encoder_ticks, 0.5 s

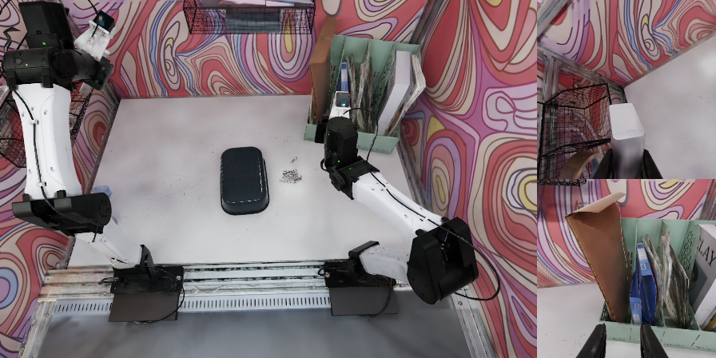R joints 24 66 41 13 31 5, 376 -237 275, 97 -14 -18, -15 -99 1, 28. L joints 4 96 128 -68 -5 39, 414 353 428, 79 16 -59, -25 -80 -55, 22. Camera -187 -44 882, 51 -1 -86, -3 -100 -1
2317,2797,2519,2191,2400,2109,28,2094,3137,3505,1270,1988,2493,22

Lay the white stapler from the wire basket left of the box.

2317,2797,2519,2191,2400,2109,28,2051,3154,3473,1233,1986,2443,12
